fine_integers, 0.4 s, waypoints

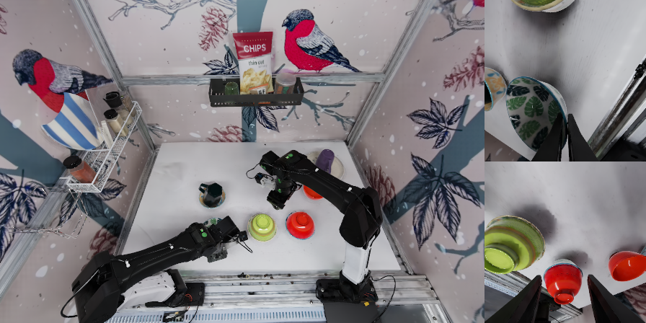R 293 -93 145, 3 -5 -100, 78 -62 6, 62. L 152 156 71, 31 -6 -95, -93 -24 -29, 6. Camera -120 65 881, 65 -1 -76, -2 -100 -1
29312,-9251,14499,27733,13431,38,6205,15154,15580,7106,-23222,18355,-4221,553

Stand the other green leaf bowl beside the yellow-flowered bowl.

32106,-14642,13625,27537,12734,710,3836,16884,12544,6323,-22679,18174,-5916,0
